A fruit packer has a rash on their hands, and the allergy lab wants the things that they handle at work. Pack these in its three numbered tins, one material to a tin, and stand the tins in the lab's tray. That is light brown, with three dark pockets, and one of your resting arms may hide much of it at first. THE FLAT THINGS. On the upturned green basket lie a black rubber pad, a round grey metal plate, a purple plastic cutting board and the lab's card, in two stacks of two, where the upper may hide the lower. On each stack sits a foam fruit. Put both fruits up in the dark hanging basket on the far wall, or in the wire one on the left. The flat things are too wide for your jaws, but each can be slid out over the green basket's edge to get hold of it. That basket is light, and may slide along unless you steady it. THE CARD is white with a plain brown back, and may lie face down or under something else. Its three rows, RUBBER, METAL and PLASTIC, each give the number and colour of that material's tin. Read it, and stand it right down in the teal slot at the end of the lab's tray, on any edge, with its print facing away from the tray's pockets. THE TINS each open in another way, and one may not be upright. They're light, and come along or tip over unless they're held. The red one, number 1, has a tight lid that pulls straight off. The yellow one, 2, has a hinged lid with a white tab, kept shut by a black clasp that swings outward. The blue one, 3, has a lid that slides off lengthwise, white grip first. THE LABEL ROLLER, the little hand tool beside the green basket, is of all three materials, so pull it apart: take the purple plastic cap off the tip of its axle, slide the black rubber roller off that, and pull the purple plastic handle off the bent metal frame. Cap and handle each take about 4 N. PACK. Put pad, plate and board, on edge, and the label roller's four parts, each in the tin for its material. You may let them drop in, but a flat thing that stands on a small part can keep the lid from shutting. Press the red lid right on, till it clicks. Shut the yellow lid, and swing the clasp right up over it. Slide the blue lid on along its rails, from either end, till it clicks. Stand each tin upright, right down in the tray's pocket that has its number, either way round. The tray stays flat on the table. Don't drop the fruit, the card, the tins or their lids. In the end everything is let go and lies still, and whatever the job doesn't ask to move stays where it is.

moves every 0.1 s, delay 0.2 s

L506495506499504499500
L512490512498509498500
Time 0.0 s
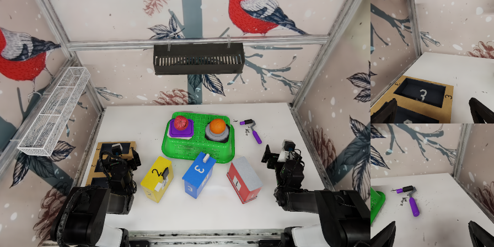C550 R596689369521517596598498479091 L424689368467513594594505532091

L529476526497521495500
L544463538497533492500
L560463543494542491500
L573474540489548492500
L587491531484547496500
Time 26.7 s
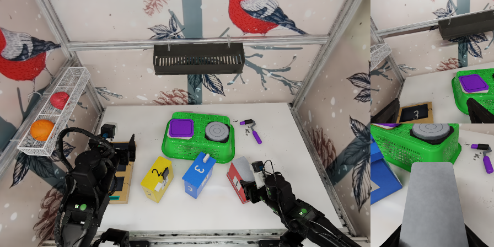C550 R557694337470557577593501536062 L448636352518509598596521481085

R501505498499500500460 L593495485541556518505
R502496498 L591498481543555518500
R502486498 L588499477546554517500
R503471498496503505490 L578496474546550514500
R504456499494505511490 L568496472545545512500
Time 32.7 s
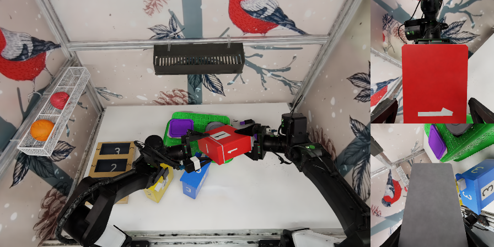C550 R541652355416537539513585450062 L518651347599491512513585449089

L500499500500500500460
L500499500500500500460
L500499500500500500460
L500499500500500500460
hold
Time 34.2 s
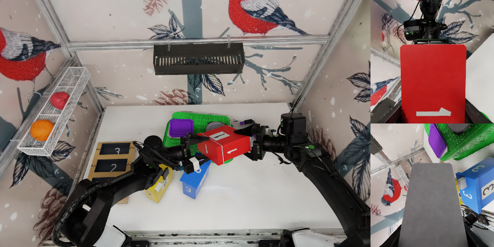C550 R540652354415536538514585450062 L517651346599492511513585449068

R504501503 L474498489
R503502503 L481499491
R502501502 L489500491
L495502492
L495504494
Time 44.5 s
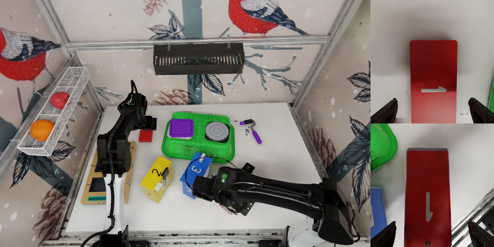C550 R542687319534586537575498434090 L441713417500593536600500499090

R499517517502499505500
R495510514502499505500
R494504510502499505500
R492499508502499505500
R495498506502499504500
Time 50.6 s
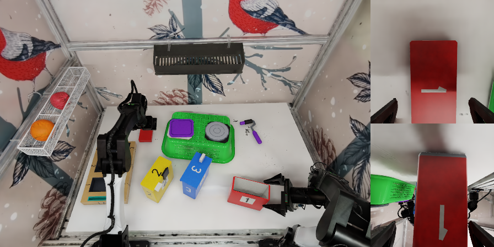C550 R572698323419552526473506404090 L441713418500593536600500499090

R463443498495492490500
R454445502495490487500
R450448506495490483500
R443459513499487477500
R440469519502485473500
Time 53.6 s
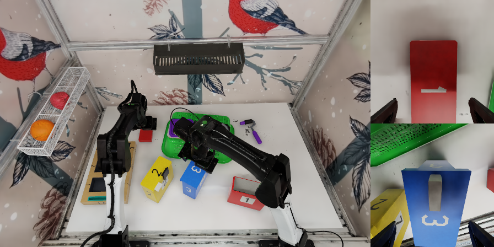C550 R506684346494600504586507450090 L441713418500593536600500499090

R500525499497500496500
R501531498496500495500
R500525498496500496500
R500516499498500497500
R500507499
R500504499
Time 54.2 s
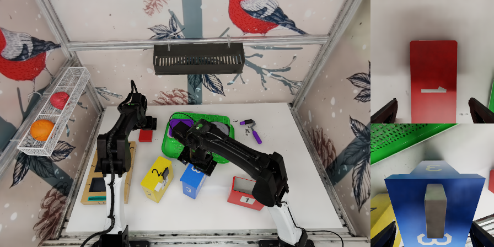C550 R506691346499600501586501450090 L441713418500593536600500499090

R501503499
R501503499
R501503499
R501503499
R501501499
hold
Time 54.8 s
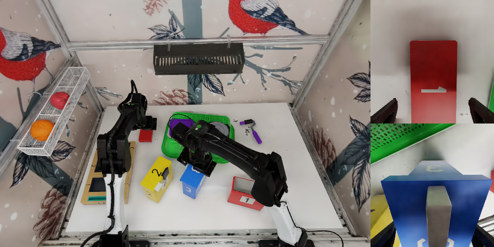C550 R506692346499600501586501450090 L441713418500593536600500499090

hold
hold
R500500500500500500460 L501491494500502500500
R500500500500500500460 L501482487500504499500
R500500500500500501460 L503465469502508498500
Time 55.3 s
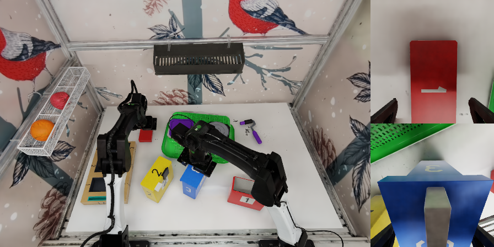C550 R506692345500600500586500450074 L441713417500593536600500499090

R500499500500500501460 L506443457506512497500
R500490500502500504460 L510426447510514496500
R500481500504500506490 L513420448515515495500
R504473493504498506490 L516431443515514494500
R507465487504496506490 L519443439513514494500
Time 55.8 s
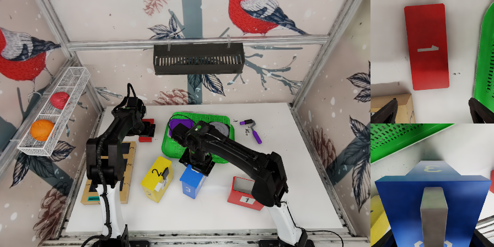C550 R506692345499600501586501450075 L442699397505593535599499488090

R517468476503485504490 L522453436512512493500
R525471468502474502490 L526456434512512493500
R525479460501469501490 L529459432513510493500
R517486459501467501490 L531461431514509493500
R507493469501473503490 L534468429513507493500
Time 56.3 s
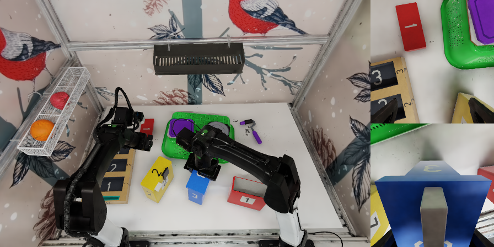C550 R512690337501600500592499461075 L448683372515588546597495476090

R501496479502480504490 L535475428512504492500
R497496493503488505490 L535484430511501493500
R496495500503494506490 L532491433510497493500
R495498501502496506490 L526497443508493495500
R495501501502497506490 L520500454507489495500
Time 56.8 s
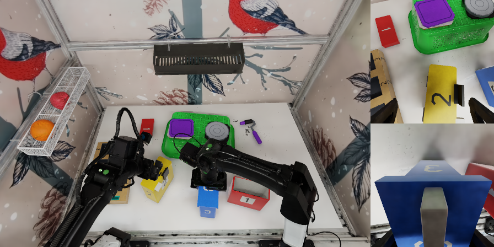C550 R517692326504600499599496487075 L466671338532574559591494459090

R494500501501497505490 L514503465507486496500
R494500501500497504490 L511505472508484496500
R494500501500498503490 L510507474510482497500
R494499501500498503490 L512506475511481496500
R494499501500498503490 L521512473514480495500
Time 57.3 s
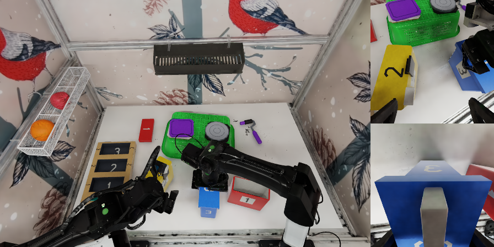C550 R517692326503600500599497488075 L480672317537567564589493455090

R494499501500498503490 L527517471517478494500
R494499501500498503490 L534522473520477493500
R495499501500499503490 L538521477521477490500
R495499501500499503490 L544519487522478486500
R496499501 L547517493522480484500
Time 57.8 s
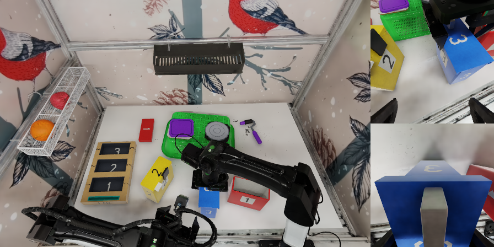C550 R517692326502600500599498490075 L496687299524557578594507466090

R498499501 L542519507520483487500
L535519517519486491500
L520509524515490494500
L512501528512493496500
R502499499 L505493520508497497500
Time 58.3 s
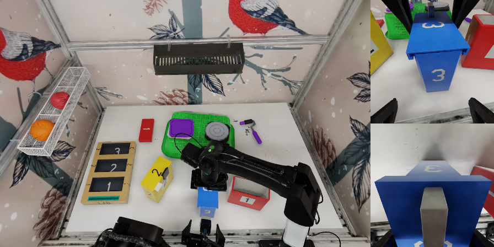C550 R515692326499600500600501491075 L513701299511538592599502488090

R504499499 L504491511506499499500
R504499499 L501492506505501501500
R504499499 L500492505505501503500
R504499499 L499493504504501503500
R504499499 L498493505504501504500
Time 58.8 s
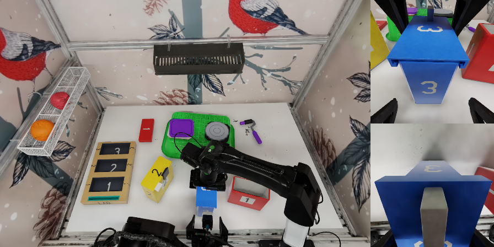C550 R515692326498600501600502491075 L515701303510534593600496491090

R504499499 L497494504504500504500
R503499499 L497495504503500504500
R503499499 L497497502502500503500
R503499499 L499498501
R503499500
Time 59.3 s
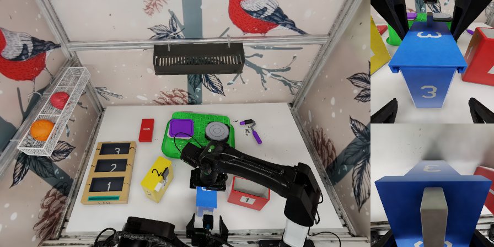C550 R515692326498600500599502490075 L514700304510531595600499490090

R503499500
R502499500
hold
hold
hold
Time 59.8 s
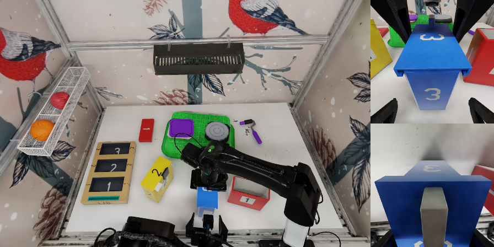C550 R516692326500600500599500490075 L514699304509531595600500490090

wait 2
R499500500 L500503504
L501504507
L501505511
L501506513
L501506514
L503503513
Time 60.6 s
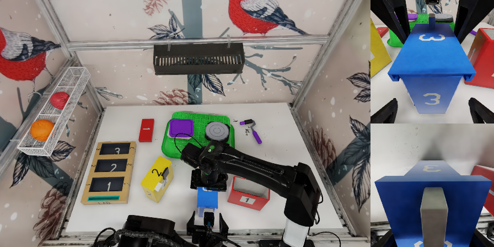C550 R516692326500600500599500490075 L514701307507531595600501492090

L504499511500501497500
L505497509500501496500
L504496506500502496500
L502495503500502497500
L502494500500501497500
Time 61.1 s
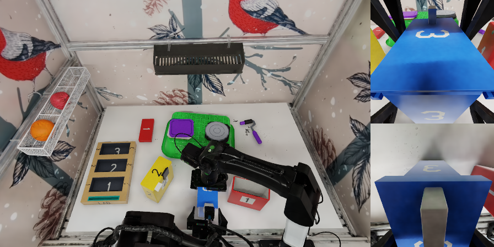C550 R516692326500600500599500490075 L514704311507532595600503492090

L502494500500501496500
L502494500500501496500
L502494500500501496500
L501495500500500497500
L500497500
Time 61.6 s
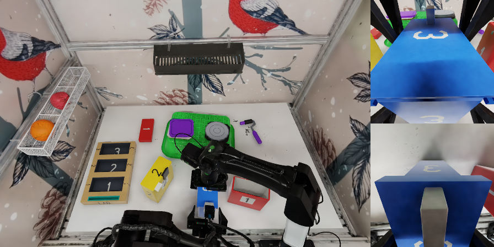C550 R516692326500600500599500490075 L515703312508532594600501491090

hold
hold
L499500500501500500460
L499500500501500500460
L499500500500500500460
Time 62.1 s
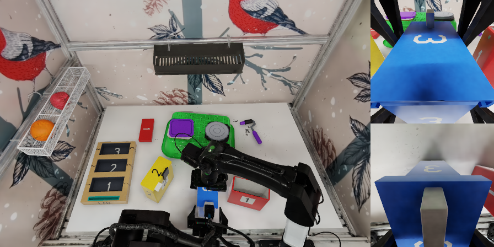C550 R516692326499600500599501490075 L515702312509532594600500491071

L500501499500500499460
L500501499500500499460
L500501499500500499460
L500501499
hold
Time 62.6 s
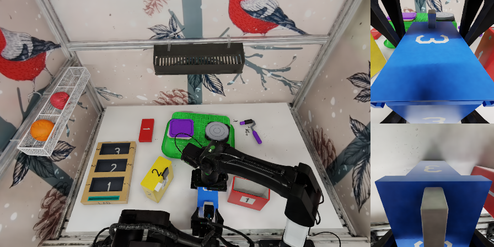C550 R516692326500600501600500490075 L515702312508531595600500491062

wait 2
R499500505
R500500509
R500500518
R501500528
R501500538
R502500545
R502500545
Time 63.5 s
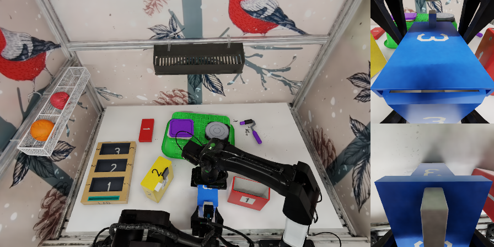C550 R516692331499600499599501490075 L515702312508531595600500491062

R503500545
R504500546
R504500546
R504500542503499499490
R503500537503499499490
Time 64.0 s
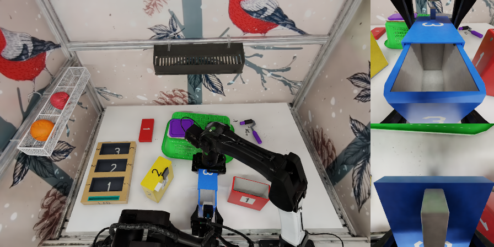C550 R517692343499600498599501490075 L514702312508530595600499492062

R503500530503499499490
R502500525
R501500517
R500501513
R500501510
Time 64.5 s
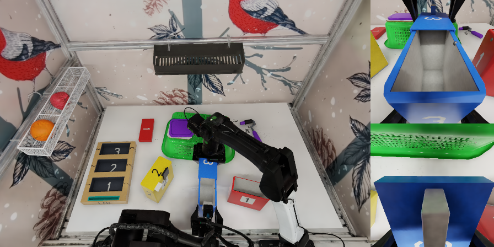C550 R518692354499600499599501489075 L514702312508530595600499492062

R500501509
R500501509
R500501509
R500501508
R500501504
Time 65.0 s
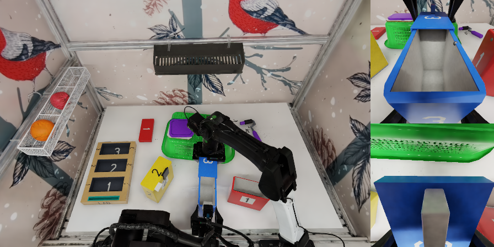C550 R518692355499600500599501490075 L514702312508530595600499492062

R499502501
R499502499
R499502499
R500502499
R500502499
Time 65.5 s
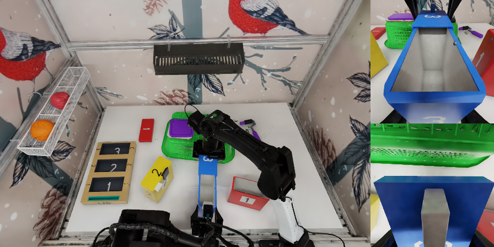C550 R518691357499600501600501490075 L514702312508531595600500492062

R500502499
R500502499
R500502499
R500502499
R500502499
R500502499499500499517
R500502499499500499517
R500501499499500500515
hold
R501498499
R500498498
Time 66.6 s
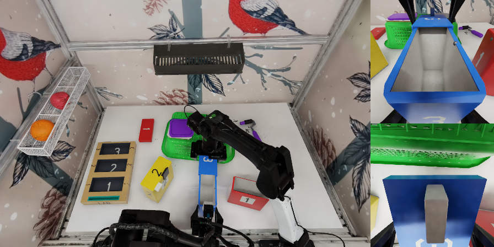C550 R518693357499600501600501490090 L515702312508531595600500491062

R500498498
R500498498
R501490499502500502500 L501500500500500500529
R501481499503500503500 L500500500500500500529
R501475499505500504500 L500497495500500500525
R501469499506500505500 L498492490503500501500
R500471499506500505500 L496487480504500502500
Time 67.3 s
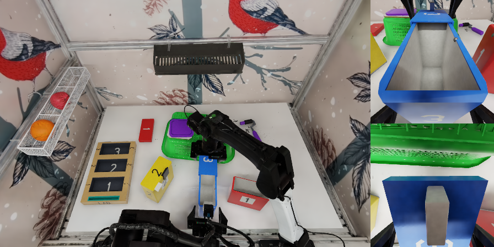C550 R518692357499600500600501490090 L515704311508534594600498492089

R501476500505500504500 L491485474504500504500
R501483500503500503500 L483475472497500508500
R501487500503500502500 L477465473491500513500
R500488500503500502500 L465451489479501518500
R500488500503500502500 L455437503469502520500
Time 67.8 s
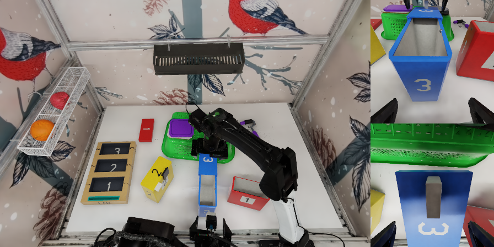C550 R518688357497600503599504490090 L516700299510540591599500489089

R501489501503501502500 L442437525461506521500
R501491501 L435447540458509523500
R500495500 L433469547460514524500
L438483544462518522500
L446494541464522518500
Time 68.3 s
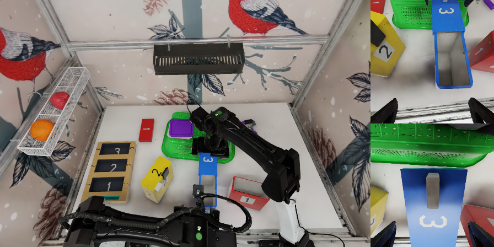C550 R519684357495600506599506491090 L499677310503579562599504490089

R501502501 L451497539465523513500
R501502501 L453500541466524509500
R500502501 L455504544466525506500
L461513540468525504500
L467518533470525501500
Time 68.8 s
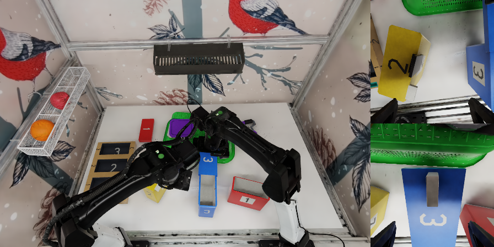C550 R519684357495600506599506490090 L478675333495598522597510477089

R500502501 L478518516477522500500
L485516506484519499500
L491508496491514499500
L493501495496509500500
L493498496498505501500
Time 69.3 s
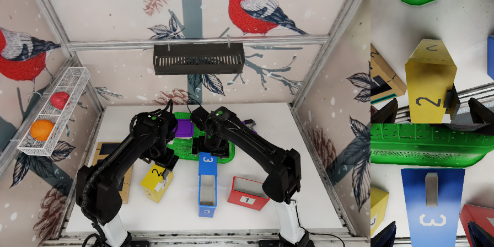C550 R519684357495600506599506490090 L470682345497600495591501458089

L492499497498502502500
L491498497
L491498498
L492499498
L495499499
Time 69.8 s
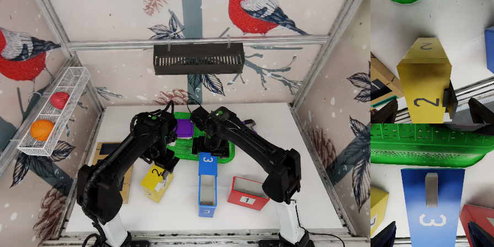C550 R519684357495600506599506490090 L470683344498600493588499453089

L497499500
L498499500
hold
hold
hold
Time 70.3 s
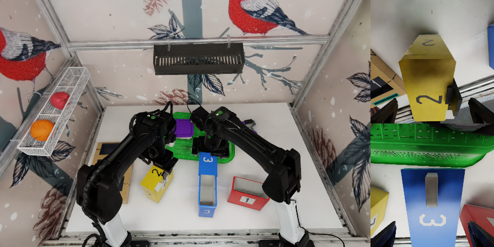C550 R519684357495600506599506490090 L469683343496600491588499453089

hold
hold
R501493494504494500500 L500508500
R502484488509489500500 L499518499
R503475469520479500500 L499526498
R500463455530470503500 L499528498
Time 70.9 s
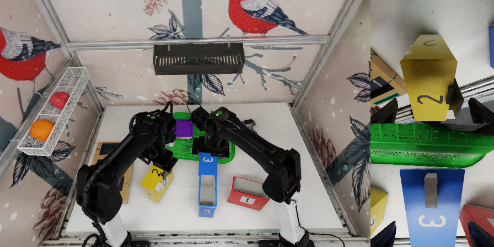C550 R520686356496600507600504492090 L469684343496600491588500453089

R494458440541465507500 L501517502504500498500
R486458438548463511500 L502507505505500498500
R477468437551467515500 L502501505505500498500
R469475439552471518500 L501500503503500498500
R461485441550480522500 L500500501502500499460
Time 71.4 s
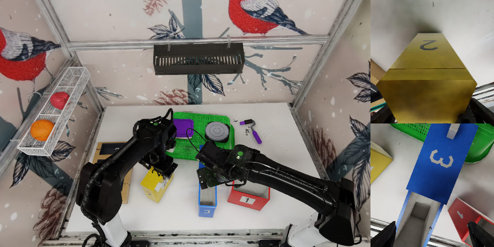C550 R521677328485591538594501534090 L468691342495599490588500453089

R457490443548487527500 L500500500502500499460
R452499449542496531500 L500500499501500499460
R451505454535503535500 L501501498500500499460
R448514468527511536500 L501501499500500499460
R449521478520514536500 L501501499500500499460
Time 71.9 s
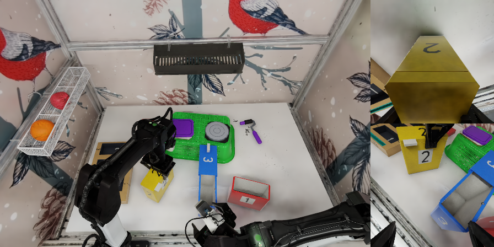C550 R507683298451554568574486566090 L468691343495600492588501453070

R452516500512516533500 L501492499
R456510515507515530500 L501484499
R465496522502512525500 L501472498499507500490
R471486525500509521500 L501461497500513500490
R480478515500505517500 L500460492499528500490
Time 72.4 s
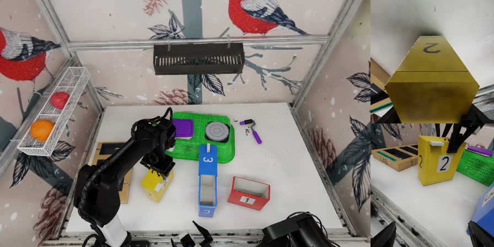C550 R490702293449524583583487555090 L468690343496600493588500453070

R487482507500502512500 L498467485498541501490
R492489501500501507500 L496475478497552503490
R495492500500500505500 L496478476499559503490
R496494500500500503500 L496480477500563502490
R496495501 L495485478501564501490
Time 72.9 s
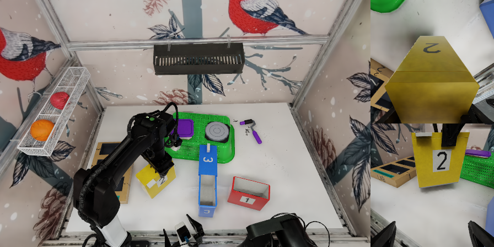C550 R485699298451517585587499550090 L468680341495600494564499423070

R497496501 L494492478500565503490
R497497501 L494497479500565503490
R498499501 L497500482500566502490
L498501485501566501490
L500505488502564501490
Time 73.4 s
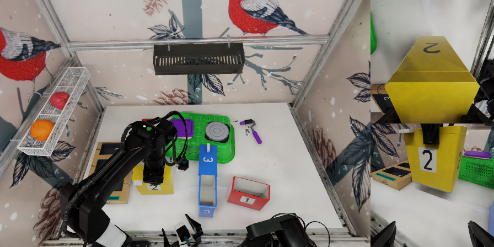C550 R484697298450516585586501550090 L467678332492600500485499401070

L501509489503563500490
L502515492503554500490
L503518496503546500490
L505517501503532499490
L506515505503522499490
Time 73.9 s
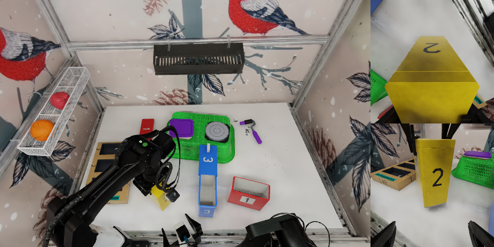C550 R484697298450516585587501550090 L465684325494600504425498434070

L506510506503513499490
L505508506503508498490
L505506505503505499490
L504506503503503499490
L503502503502502499490
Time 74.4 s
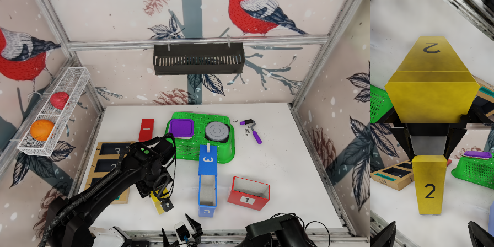C550 R484697298450516585587501550090 L466690326495600505415498448070

L503501503
L504500503
L504500502
L504500502
L502500501
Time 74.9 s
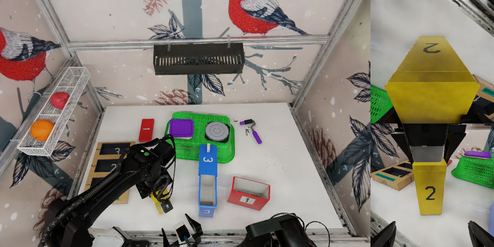C550 R484697298450516585587501550090 L466691326496600507414500449070

hold
hold
hold
L501500500500500500521
L501499500500500500521
L501499500500500500519
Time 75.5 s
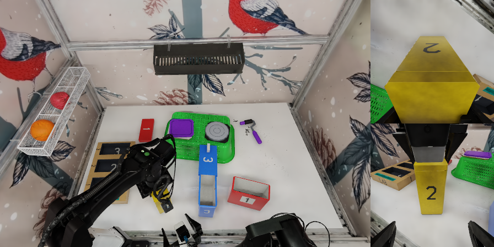C550 R484697298450516585587501550090 L466691326496600508413500450071

hold
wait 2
L500490499
L501480498
R495498508502500498500 L499471497499495500500
R489497516504501496500 L495468495497491500500
